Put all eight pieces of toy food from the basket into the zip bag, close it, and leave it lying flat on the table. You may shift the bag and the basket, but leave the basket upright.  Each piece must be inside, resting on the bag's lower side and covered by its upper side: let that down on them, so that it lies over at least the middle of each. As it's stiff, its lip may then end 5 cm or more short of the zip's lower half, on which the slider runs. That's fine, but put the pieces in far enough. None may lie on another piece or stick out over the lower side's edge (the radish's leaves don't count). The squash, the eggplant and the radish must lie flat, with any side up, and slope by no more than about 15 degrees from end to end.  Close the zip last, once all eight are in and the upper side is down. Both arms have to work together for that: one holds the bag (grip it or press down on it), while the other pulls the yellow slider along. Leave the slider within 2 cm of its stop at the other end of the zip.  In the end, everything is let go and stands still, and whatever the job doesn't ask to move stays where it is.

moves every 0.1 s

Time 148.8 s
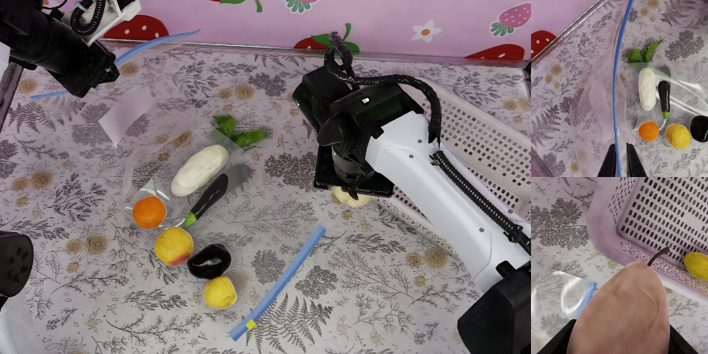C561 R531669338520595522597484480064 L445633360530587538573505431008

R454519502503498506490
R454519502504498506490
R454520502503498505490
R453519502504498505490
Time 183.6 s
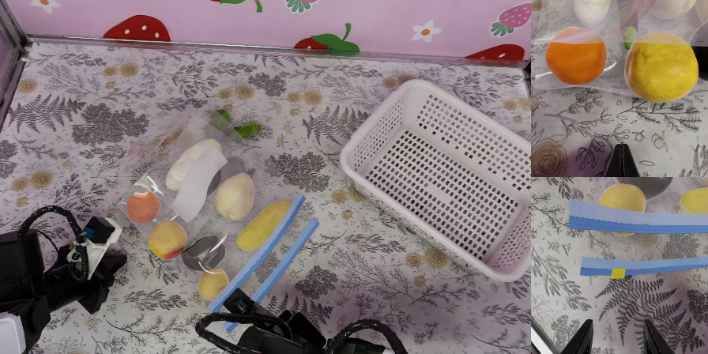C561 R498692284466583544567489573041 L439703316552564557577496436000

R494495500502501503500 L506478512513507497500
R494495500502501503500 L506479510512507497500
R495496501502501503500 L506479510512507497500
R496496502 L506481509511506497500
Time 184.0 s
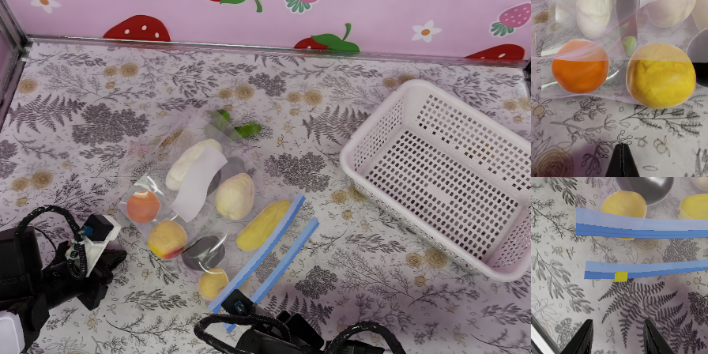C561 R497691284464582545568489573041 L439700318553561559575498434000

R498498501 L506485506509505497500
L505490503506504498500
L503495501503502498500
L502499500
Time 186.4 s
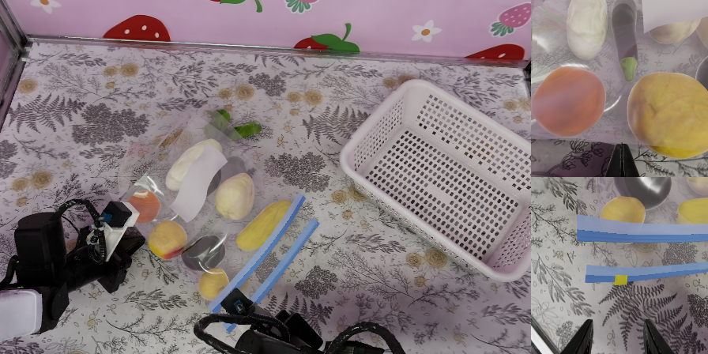C561 R497691285464581546568489572041 L446703326557557559573498432000

L499506505503499502500
L499507503503499501500
L499509500
L500511498
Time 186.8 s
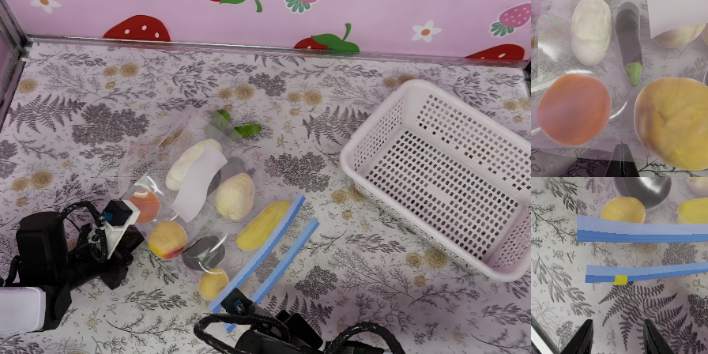C561 R497691285464581546568489572041 L446704328557554562573501432000

L499511496
L499510495497499502500
L499510493496499502500
L499510493496499502500
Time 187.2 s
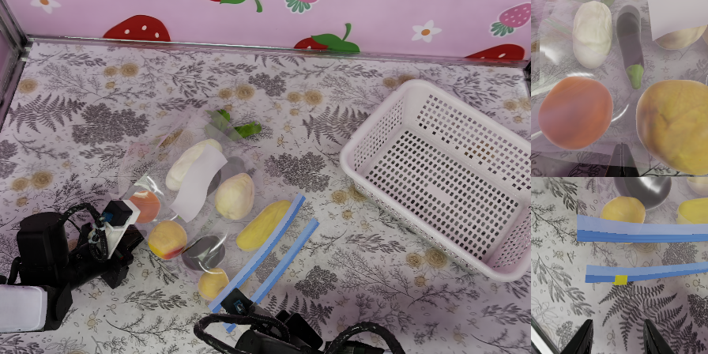C561 R497691285464581546568489572041 L446704328557553563573502432000

L499510493496499502500
L499510493496499502500
L499510493496499502500
L499510493496499501500
L499510493496499501500
L500509493495499501500
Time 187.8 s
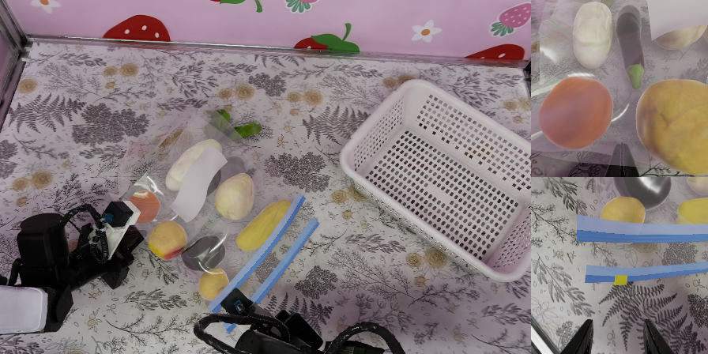C561 R497691285464581546568489572041 L446704328557553563573503432000

L500509494495500500500
L500509494495500500500
L500508495496500500500
L500508495496500500500
L500507495496500500500
L500507495496500500500
L500507495496500500500
L500507495496500500500
L500507495496500500500
L500507495496500500500
L500507495496500500500
L500507495496500500500
R493508508 L500511495496500500500
R486515516 L500514495496500500500
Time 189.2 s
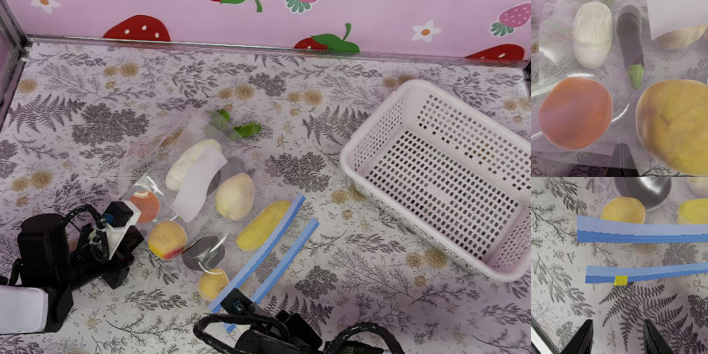C561 R496692285464581546568489573041 L446704328557552564573503432000

R480522521 L499513495496500500500
R477521523 L499511495496499501500
R475514519501498504500 L498512493495499501500
R474507517501498505500 L497514492494498501500
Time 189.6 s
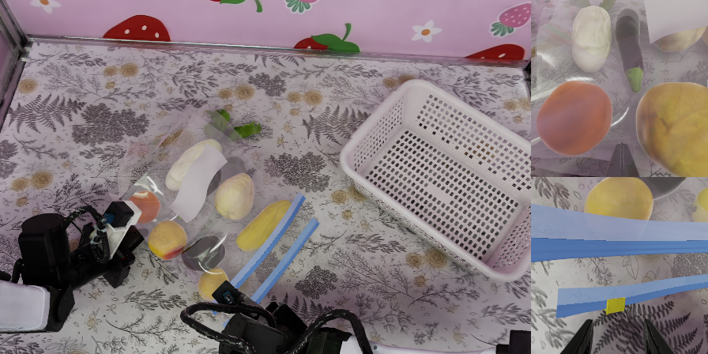C561 R494702290468583545568487572041 L447704329558551564573504431000

R479500512501498506500 L497514492494498501500
R483496509501499505500 L497514492493498501500
R488494506501499504460 L497514492493498501500
R490495506501499503460 L497514492493498501500
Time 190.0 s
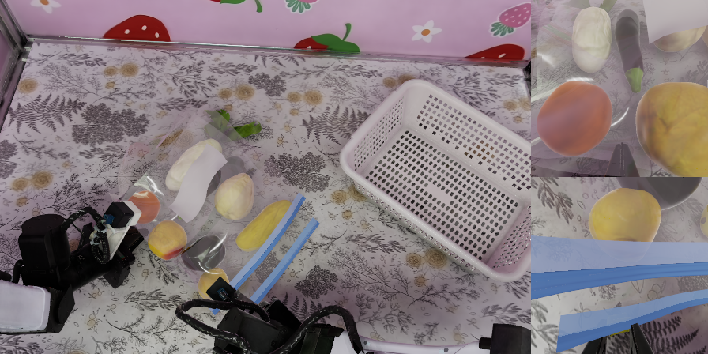C561 R492703291466583545567488573016 L447704329558550564573504431000

R490495506501500503482 L497514492493498501500
R490495506501500503487 L497514492493498501500
R490495505501500503487 L498514492493498501500
R491495505501500503487 L498514492493499501500
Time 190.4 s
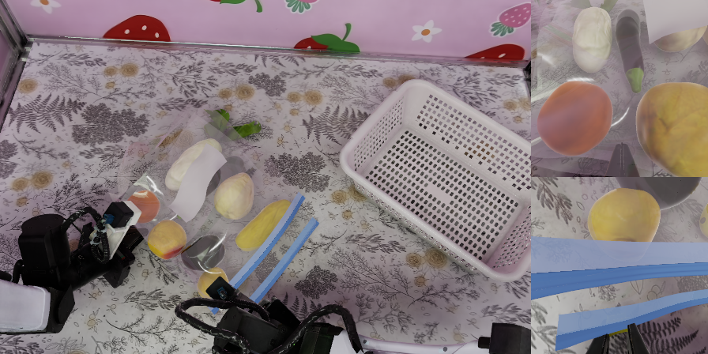C561 R491703292466583545567488573014 L446704329557550565573505432000

R500495515501500503490 L498514491492499501500
R509495525501500503490 L499514491492499501500
R518496534501500503490 L499514490492499500500
R524496538502500503490 L501514488492500500500
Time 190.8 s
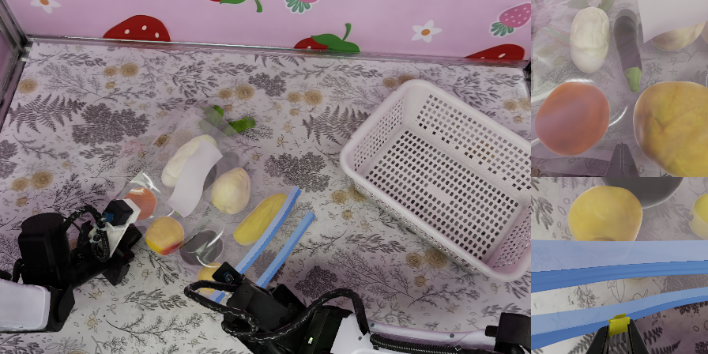C561 R494702298465584543566489575014 L446704330555551566574506433000

R528496539503501503490 L502514487492501499500
R529496538503501503490 L502514487491501499500
R529496538503501503490 L502514487491501499500
R529496538503502503490 L502514487492501499500
